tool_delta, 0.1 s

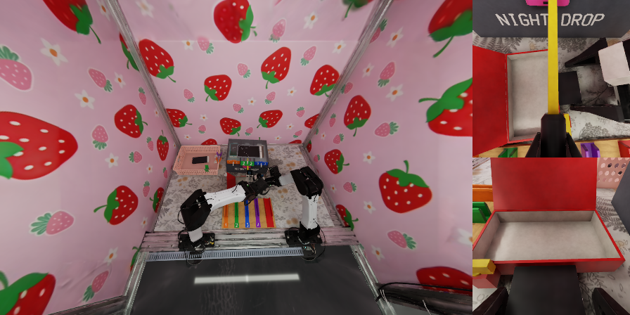R 121 877 459, -94 34 -3, -4 0 100, 80. L 76 775 389, 3 79 61, 100 0 -5, 20. Camera 893, 0 77 63, 100 0 0

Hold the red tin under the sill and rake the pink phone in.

R502497510503500499491 L506494493500510500480
